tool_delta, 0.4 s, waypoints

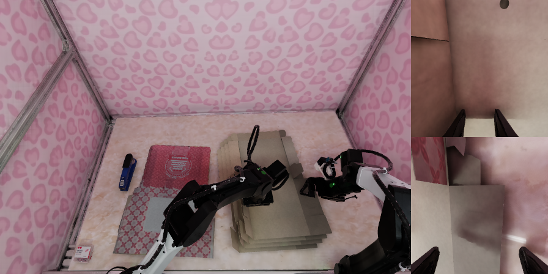R 358 857 409, -39 89 22, 92 40 3, 89. L 144 872 394, 8 98 20, 100 -9 3, 32. Camera 897, -4 78 63, 100 5 0

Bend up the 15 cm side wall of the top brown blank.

R494496508500499500500 L498499508502499500499
